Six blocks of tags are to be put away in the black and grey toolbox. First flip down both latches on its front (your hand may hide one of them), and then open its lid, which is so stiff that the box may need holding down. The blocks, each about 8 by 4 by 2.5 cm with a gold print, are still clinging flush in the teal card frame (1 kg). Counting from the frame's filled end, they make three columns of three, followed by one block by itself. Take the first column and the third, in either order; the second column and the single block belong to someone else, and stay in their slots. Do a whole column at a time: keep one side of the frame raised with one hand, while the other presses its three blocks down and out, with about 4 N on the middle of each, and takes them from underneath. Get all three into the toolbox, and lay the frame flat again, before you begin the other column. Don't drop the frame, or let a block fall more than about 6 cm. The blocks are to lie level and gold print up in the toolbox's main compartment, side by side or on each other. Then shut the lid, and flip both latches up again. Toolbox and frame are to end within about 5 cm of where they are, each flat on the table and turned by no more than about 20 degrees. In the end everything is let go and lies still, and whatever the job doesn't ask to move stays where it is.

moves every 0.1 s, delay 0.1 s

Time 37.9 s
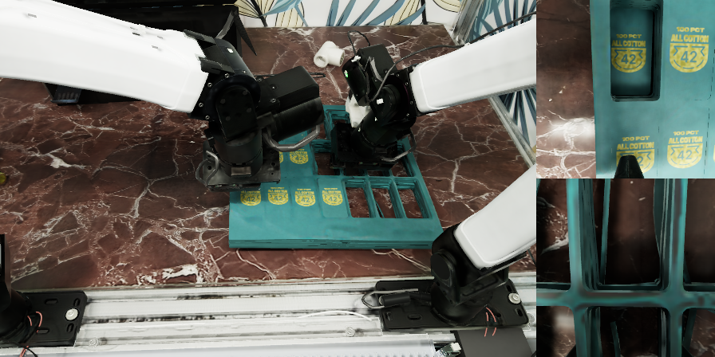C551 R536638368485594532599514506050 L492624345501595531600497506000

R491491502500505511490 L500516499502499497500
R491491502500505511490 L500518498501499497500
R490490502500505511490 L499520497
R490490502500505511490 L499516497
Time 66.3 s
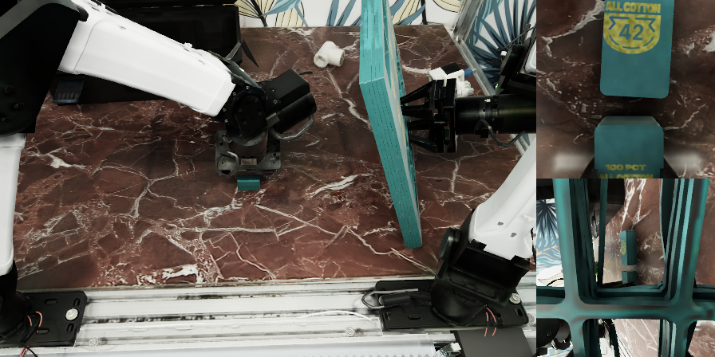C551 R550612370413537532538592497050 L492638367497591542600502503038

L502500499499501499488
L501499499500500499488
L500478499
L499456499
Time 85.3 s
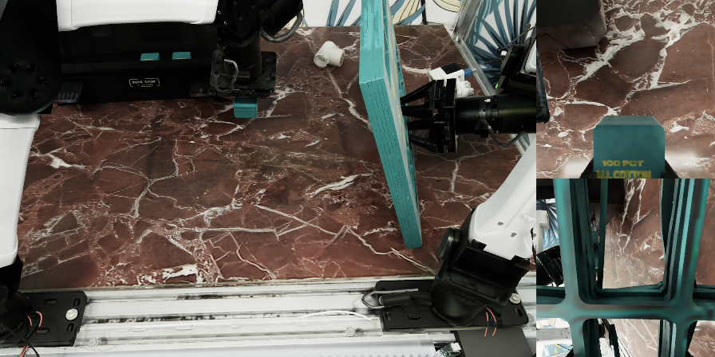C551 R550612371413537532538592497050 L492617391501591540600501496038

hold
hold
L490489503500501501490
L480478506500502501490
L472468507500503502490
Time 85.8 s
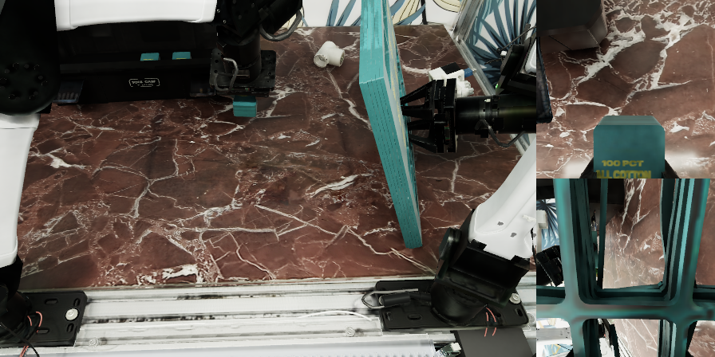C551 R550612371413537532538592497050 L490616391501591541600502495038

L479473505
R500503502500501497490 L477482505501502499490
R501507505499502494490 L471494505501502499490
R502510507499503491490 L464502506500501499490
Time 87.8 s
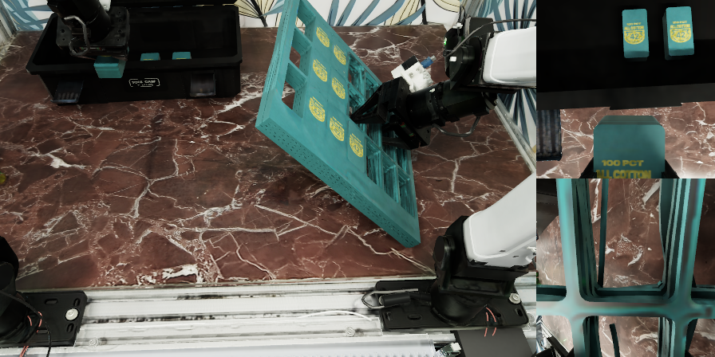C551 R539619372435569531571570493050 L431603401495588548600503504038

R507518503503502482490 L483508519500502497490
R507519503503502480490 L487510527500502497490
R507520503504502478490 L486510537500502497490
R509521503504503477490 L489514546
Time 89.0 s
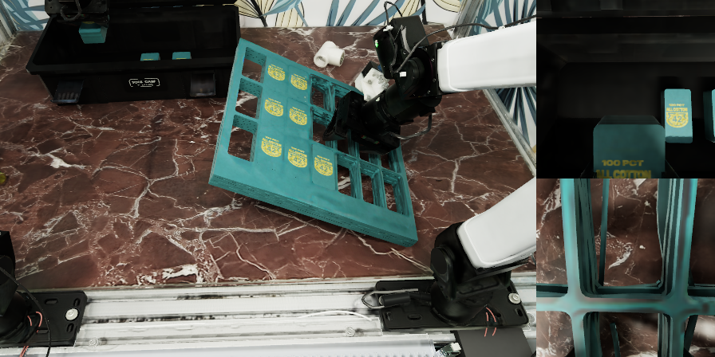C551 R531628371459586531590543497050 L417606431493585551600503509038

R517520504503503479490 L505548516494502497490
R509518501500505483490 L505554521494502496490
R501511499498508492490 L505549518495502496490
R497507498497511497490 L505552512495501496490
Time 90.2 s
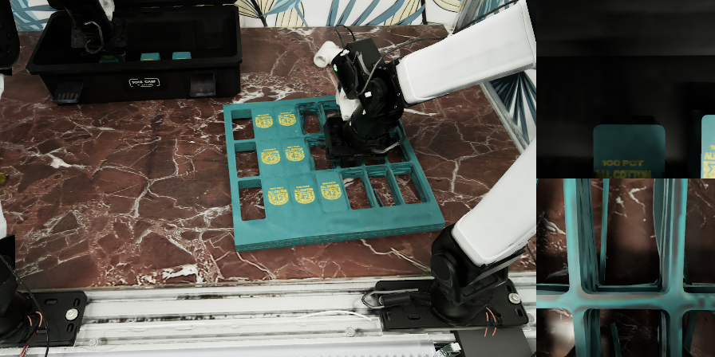C551 R535638373490593535599505513051 L416630438493590542600504509038

R497506494496516499490 L505523500497501497490
R499505494496516500490 L505523500497501497490
R500505493495515500490 L504521500497501497490
R499506492495515500490 L503515500498501498490
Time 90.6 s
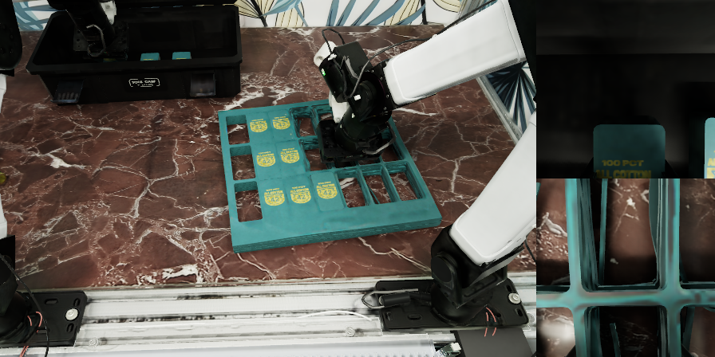C551 R533639374493593536599502513050 L417632438494591541600503508038

R500506492494515500490 L502506500
R501505491494515501490
R502504487494516500515 L500497501
R502503484494516499515 L500498500
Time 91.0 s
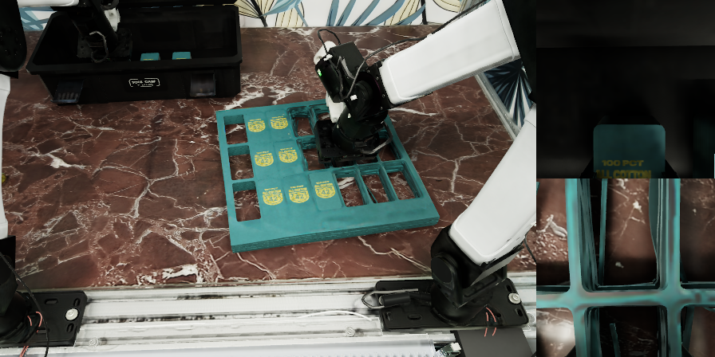C551 R532640374494593536599501514050 L418637438496592540600501508038

R502503482494516498514 L499498499
R509506480493517497500 L499498499
R510507480492517499500 L499498499
R510507480491516500500
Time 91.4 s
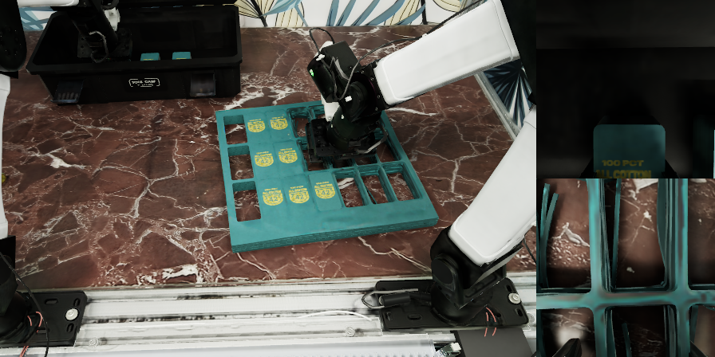C551 R530639375495592539599499515064 L417637438496592540600501508038

R510507480491516500500
R510507480491516500500
R510507480491516500500
R510507480491516500500
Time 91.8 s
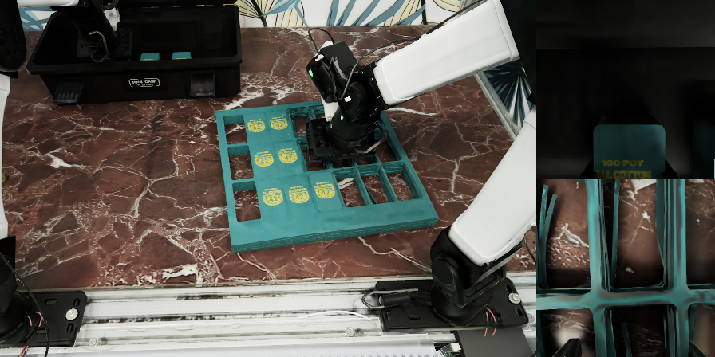C551 R530639375496592540599499513064 L417637438496592540600501508038

R509508480491514500500
R509508481491513500500
R509507482492511501500
R508506485493509501500
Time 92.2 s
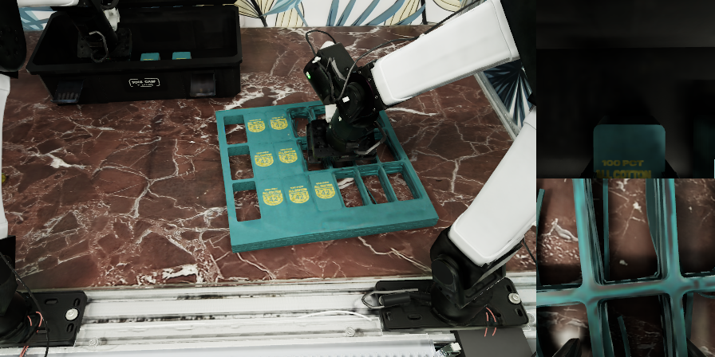C551 R531639373499593538600498508064 L417637438496592540600501508038

R506505489495507501500
R505504494497505500500
R504503497498504500500 L500498500
R504503496498503499500 L500498500
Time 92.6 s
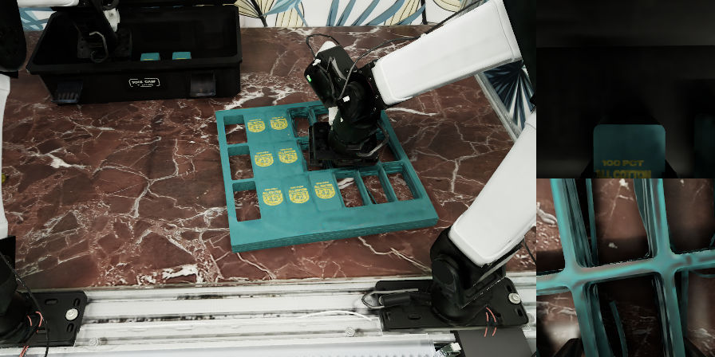C551 R532639371499594534600500502064 L417637438496592540600501508038

R503503496 L500498500
R503504496 L500498500
R503504496 L500498500
R502503496 L500498500
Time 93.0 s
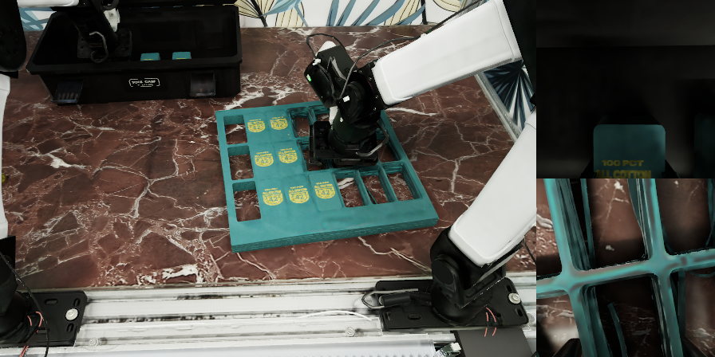C551 R532639371500594535600500500064 L417637438496592540600501507038

R502503497 L500498500
R502503497 L500498500
R502503497 L500498500
R502503497
R502503497
R502503497
R502503497
R502503497
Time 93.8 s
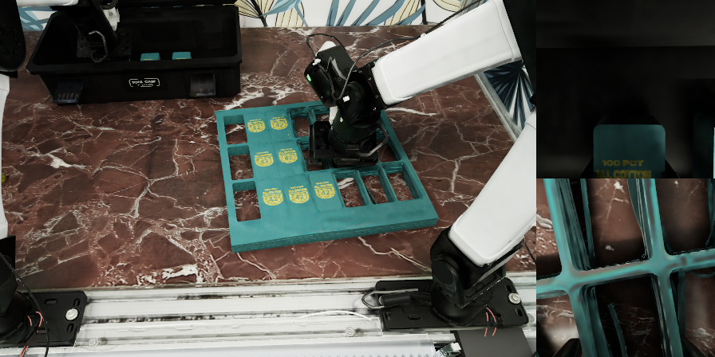C551 R532639371500594535600500500064 L417636438496592540600501507038

R502503497
R502502497 L500500500500500500518
R502502497 L500500500500500500518
R502502497 L500500501500500500514
R502502497
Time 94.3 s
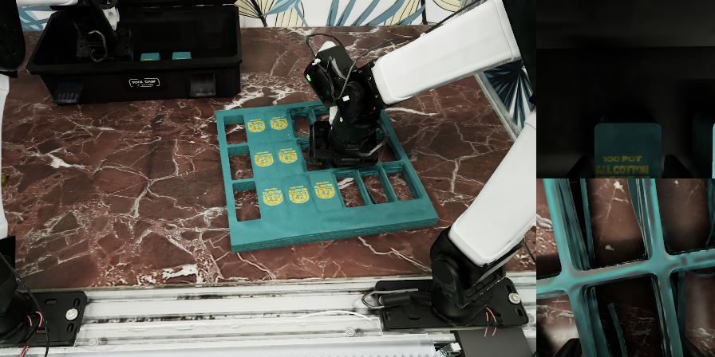C551 R532639371500594534600500500064 L417636438496592540600501507054

R502502497
R502502497
R501502500499494500500 L500487498
R500502502499489500500 L500472495501500500500
R498502504499485500500 L500459494
R499502507500487500500 L500447495506499500500
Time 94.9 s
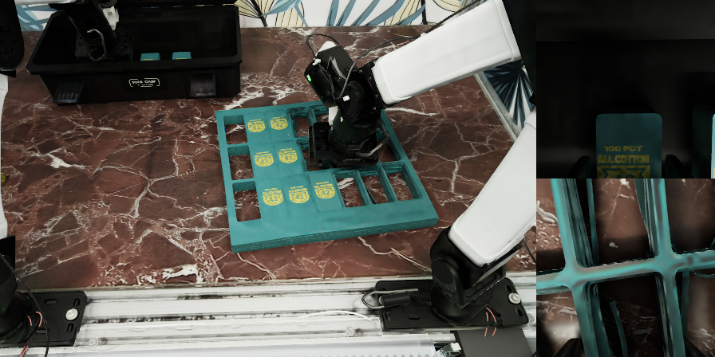C551 R532640371499594533600500505064 L417634436496592538600501507055

R500502510501490500500 L501444494507499500500
R501500512502492500500 L501448491507499500500
R500500512503494500500 L501470491504499500500
R500500511503495500500 L502481482502499500500
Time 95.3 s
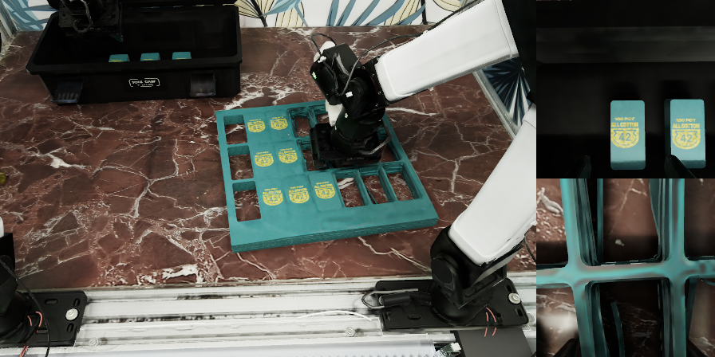C551 R532640371496595530599500513064 L417615435496588547600500508055

R499500510504497500500 L502486474
R499500509504497500500 L503483471501499501500
R499500509504498500500 L503481468
R499500509504498500500 L504486463502498500500
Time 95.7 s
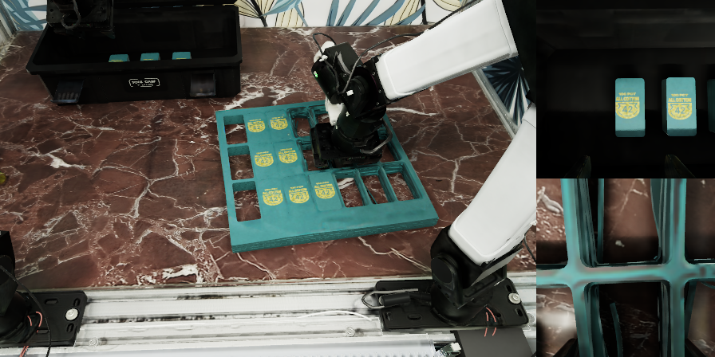C551 R532640371496595529599500514064 L417609427496588547600500508055

R499500509504498500500 L506494461
R499500509504498500460 L509500462500498499500
R499500509504498500460 L511503462499498498500
R499501509504498500460 L513503462499497498500
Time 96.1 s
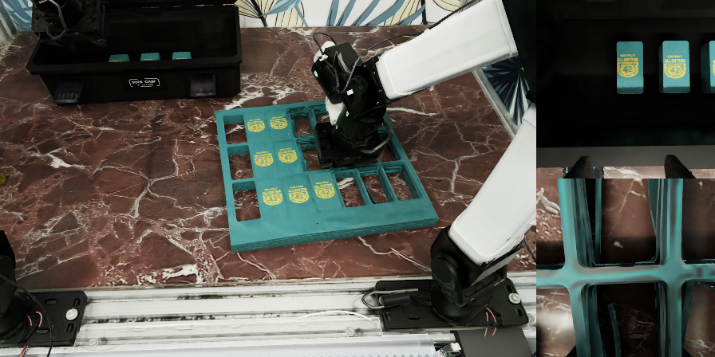C551 R533640371496595530599500514050 L418606412496589546600500507055

R498501508504498501460 L510502476500497498500
R498500508504498501460 L517502479500498497494
R498500508504498501490 L524504480500498496494
R498500508504498501490 L532507473498498496500
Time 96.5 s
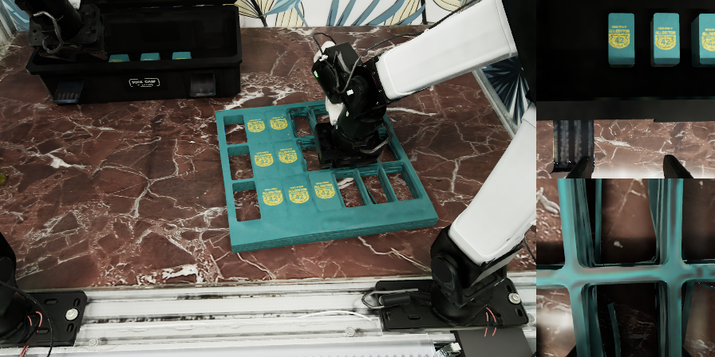C551 R533640371496595529599500514050 L421605403498589546600498508053

R498501508504498501490 L539505476499499495492
R498501508504498501490 L541504482500499494492
R498500508504498501490 L541506484499498494500
R499500507504500501490 L542507487499498494493
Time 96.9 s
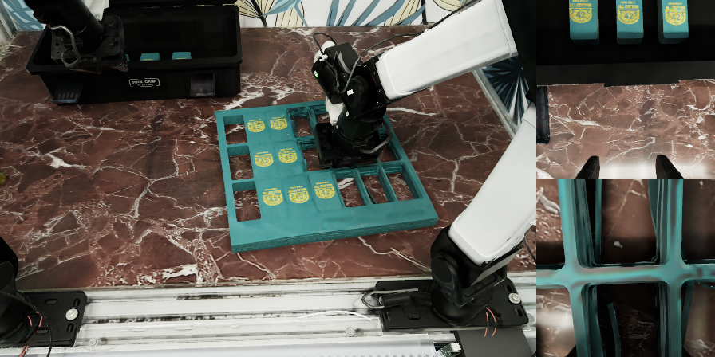C551 R533640371496595529599500514050 L435605394504589545600493504042

R499500505504503502490 L543507488499498494493
R499500503503505503490 L543506489500499493500
R499500504503505503490 L528507493500498495500
R499500502503507503490 L529507493499498495492
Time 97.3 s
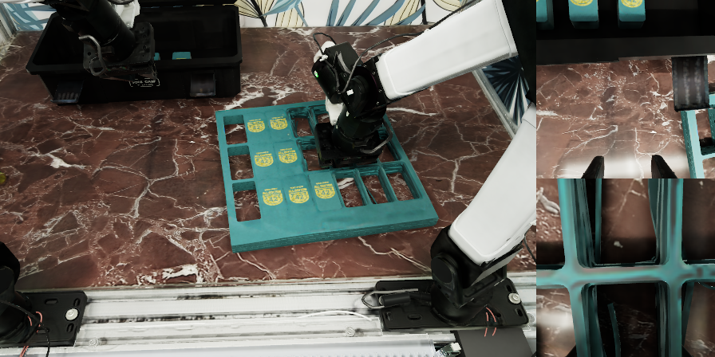C551 R533640371496595529599500514050 L449606390511589544599487501035

R500499500503508504490 L533507493499498495492
R500499499503510504490 L543507490499500494500
R500499499503510504490 L534507494499499496500
R499499498503511505490 L533508496499499496493
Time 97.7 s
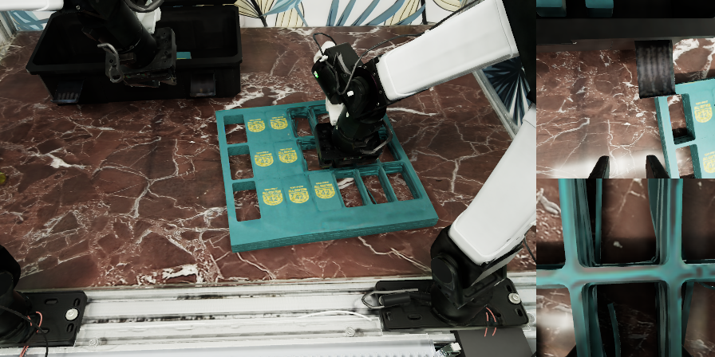C551 R533640371496595530599499513050 L459606386516589544598482499028

R499499497502511506490 L536510496499498496493
R498499495502511507490 L545509494499500495500
R497498496501510507490 L537507497500500496500
R495497494500509509490 L535506499500499495492
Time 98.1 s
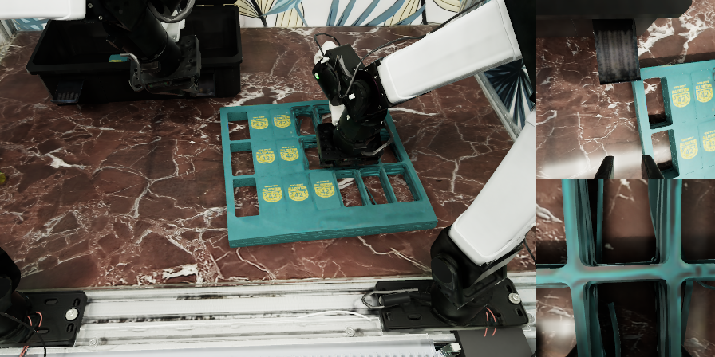C551 R534640372498594533600499509050 L470607382521588542598479496022

R493496493499507512490 L537507498500498495492
R490495492499504514490 L545508495499499494500
R488495491498503514490 L538508496499500495500
R488492491498503517490 L537508496499499495494
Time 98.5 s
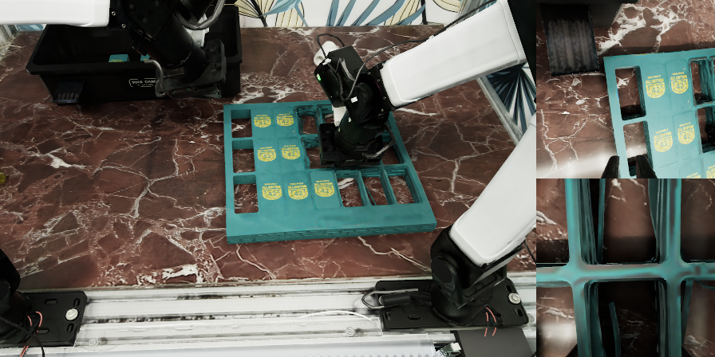C551 R534640371498594534600500507049 L480607380526587541596474494014

R488489492497503520490 L539507496499499495494
R487487492497503522490 L544508495499500495500
R487488493497503521490 L539509495499501496500
R488490494497503519490 L531510496499500497493
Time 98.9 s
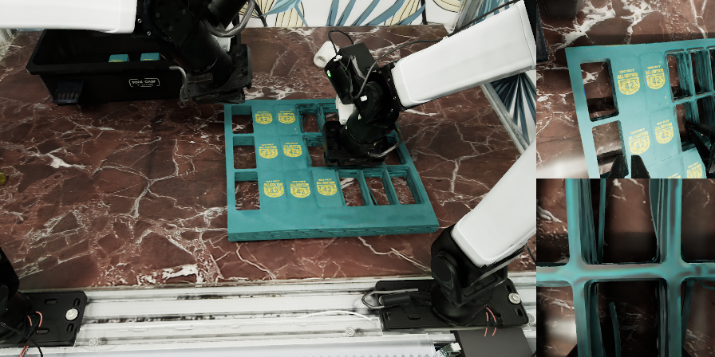C551 R534638371491594534599506508049 L491607377531586540595470492007

R489491494498504517490 L526509498499500497493
R490491495498504517490 L527509497
R491492495498505516490 L526509496
R491492495498505515490 L523510497500500499500
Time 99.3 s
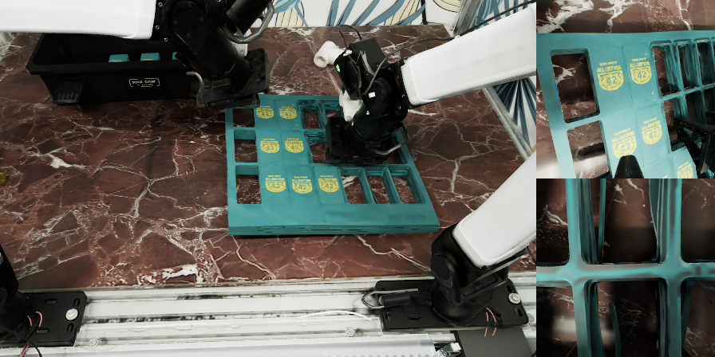C551 R535637371486593534599512508049 L497608375534585539594467490000

R492493495498505514490 L519510499500500499500
R492494495498505514490 L517510501
R493494496498505514490 L517509501500500499500
R493494496498506514490 L518509500
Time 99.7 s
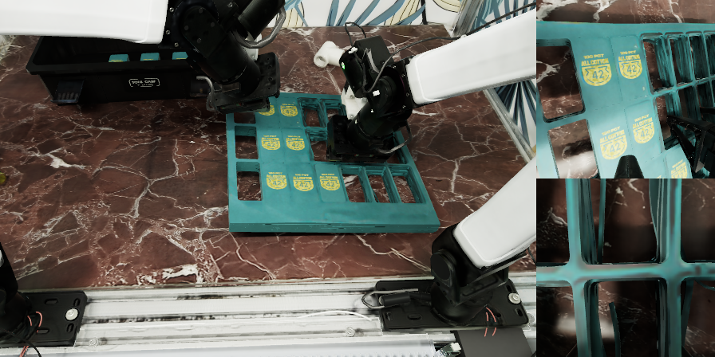C551 R535636371484593534599514508049 L501608374536585539593466489000

R493494496498506513490 L517509499
R493495496498506513490 L514510500
R493495496498506512490 L512510502
R493495496498506512490 L509509503
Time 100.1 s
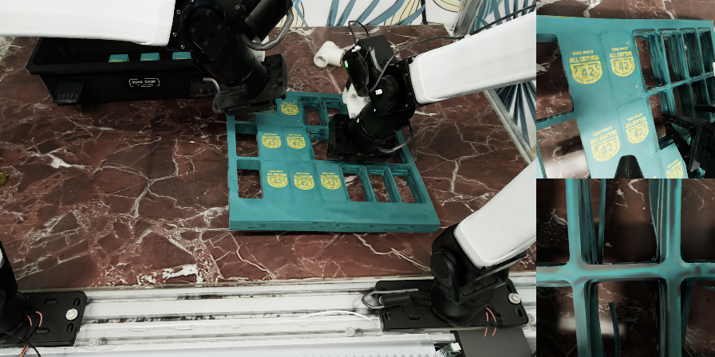C551 R535636371482593533598516508049 L503608373537585538593465487000

R493496496498506512490 L509509503
R493496496498506512490 L509509503
R493496496498506512490 L509509503
R493496496498506512490 L507509502
R493496496498506512490 L504505501
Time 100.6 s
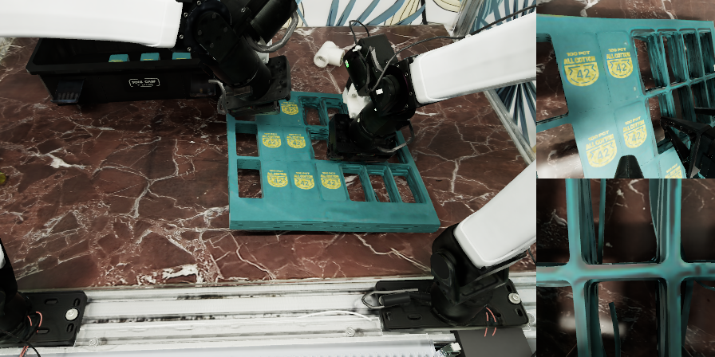C551 R535635371482593533598516508049 L505610374536585538593465488000

R493496496498506511490 L501501501
R493496496498506511490 L501499502
R493496496498506511490 L500499501
R493496496498506511490
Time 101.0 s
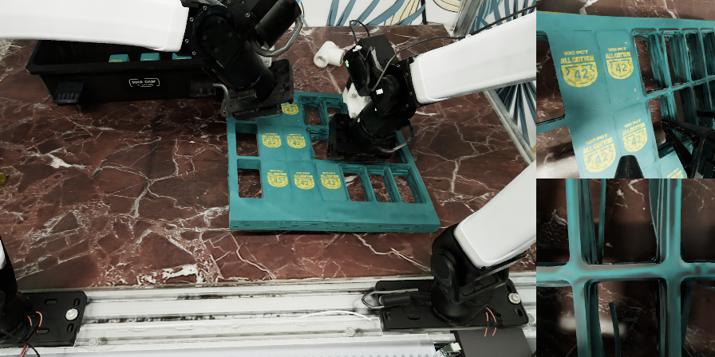C551 R535635371482593533598516508049 L505611374536585539593466489000

R493496496498506511490
R493496496498506511490
R493496496498506511490
R493496496498506511490
R494496497498506511490 L504504513
R495496498498506511490 L509508527
R496496499498506511490 L513512538499499500500
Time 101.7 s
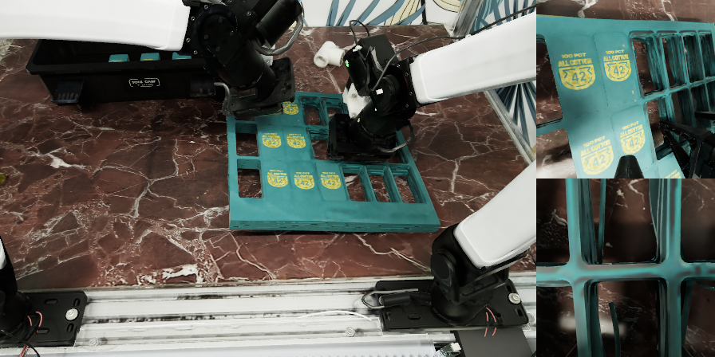C551 R535635371482593533598516508049 L507611375536584539593465489000

R496496499498506511490 L507512530
R496496499498506511490 L506513528
R495496499499506511490 L509512528499502501500
R495496499498506511490 L513512535499502501500
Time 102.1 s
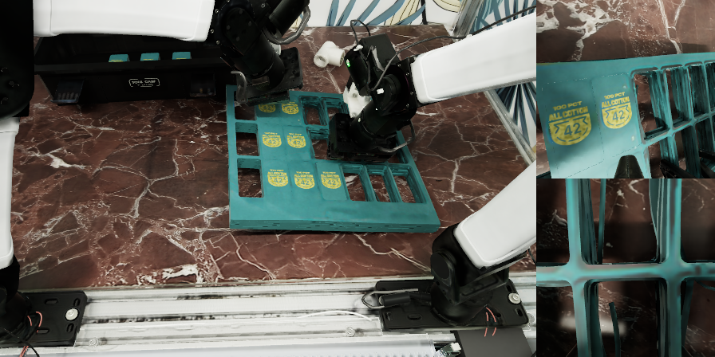C551 R535635371482592533598517508049 L510614387535584541593465492000

R495497499498506511490 L507521523498502501500
R496497498498506511490 L497528512497502502500
R496497499498506511490 L492531500497502502500
R496497498498506511490 L493531498498503501500
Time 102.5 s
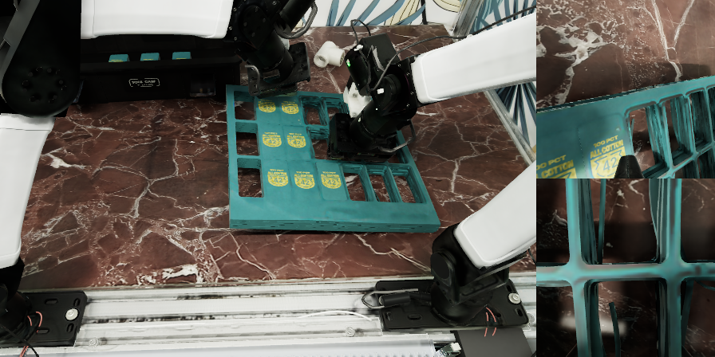C551 R535635371481592533598517508049 L513618395535584542593465493000

R496497498498506510490 L494533497498503501500
R496497498498506510490 L493533499498502501500
R496497498498506510490 L493532500
R495497499498506510490 L491535500
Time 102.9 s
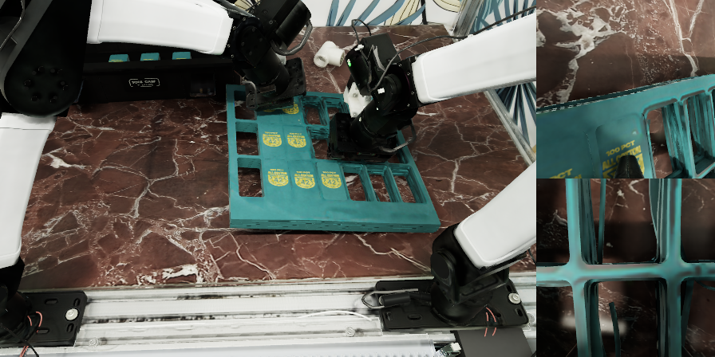C551 R535635371481592533598517508049 L512625395535584541593465492000

R495497499499506510490 L490533498497502502500
R495497499499506510490 L491526498497502502500
R495496499499506510490 L490522498497502503500
R495497498498506510490 L490522497496501504500
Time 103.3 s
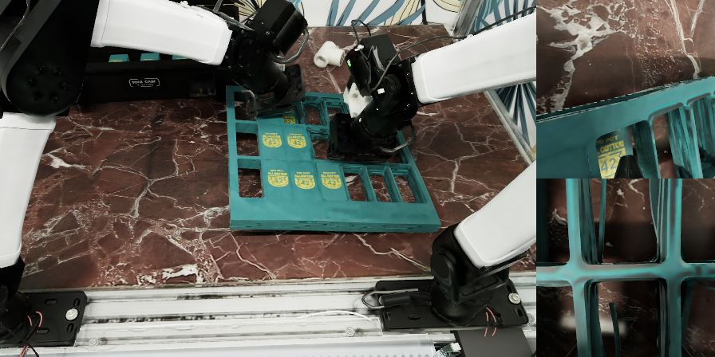C551 R535635371481592533598517508049 L512628395538582542592462491000

R495496499498506510490 L492507496496501504500
R495496499498506510490 L495492496496501505500
R495496499499506510490 L498478496496501505500
R495496499499506510490 L499476497497501504500
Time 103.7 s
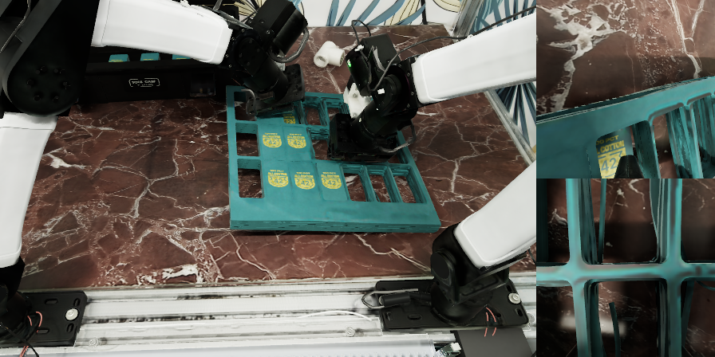C551 R535635371481592533598517508049 L512627395537583541593463491000

R495496499499506510490 L501476484498501502500
R495496499498506510490 L499481470498501503500
R495496499498506510490 L500480464498500502500
R495496499498506510490 L502476456
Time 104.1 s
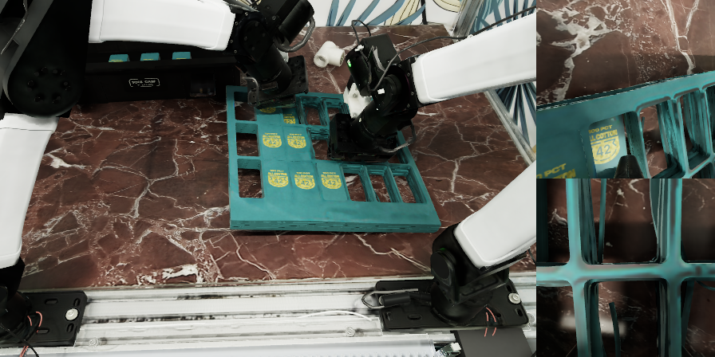C551 R535635371481592533598517508049 L513624392534586539594466491000

R495496499499506510490 L502474456
R495496499499506510490 L500478455502498498500
R495496499499506510490 L500481468502498497500
R495496499498506510490 L499491481502497497500
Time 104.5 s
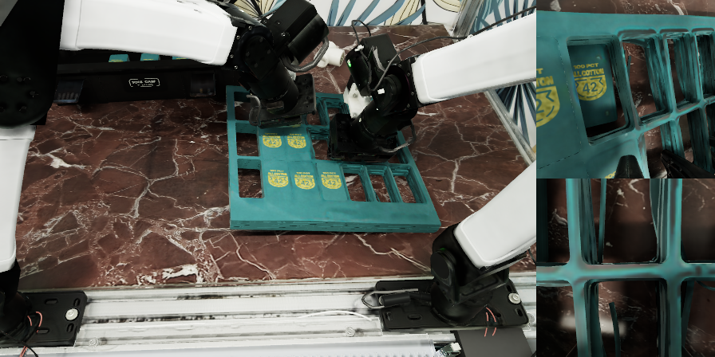C551 R535635371481592533598517508049 L514622377533587536594468490000

R495496499498506510490 L497499491503497496500
R495496499498506510490 L495505496503497496500
R495496499499506510490 L496506499503497496500
R495496499499506510490 L496508499503498497500
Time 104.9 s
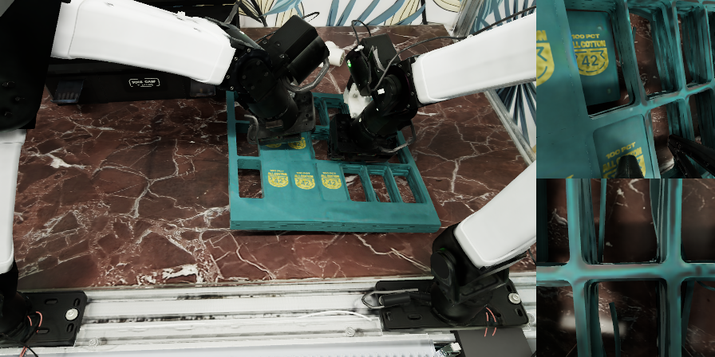C551 R535635371481592533598517508049 L514626373534587537594468490000

R495496499499506510490 L494513498502498498500
R495496499498506510490 L495514499502499498500
R495496499499506510490 L491520497
R495495500499506511490 L489518495
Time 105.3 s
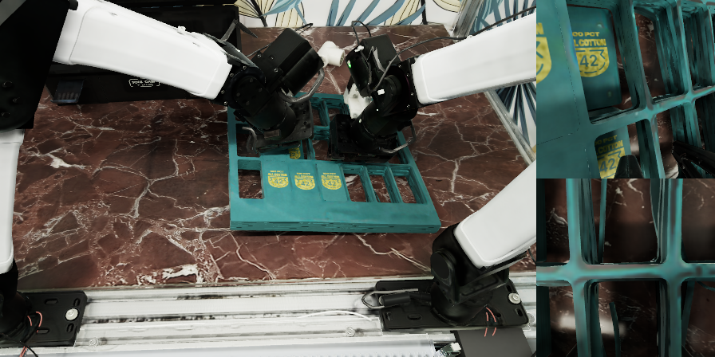C551 R535636371481593533598517508050 L514629374537584540593463490000

R494495500499506511490 L488517494498499504500
R494494500499506511490 L486516493497499505500
R494494500499506511490 L486515494497499506500
R494494500499506511490 L489501494497499506500
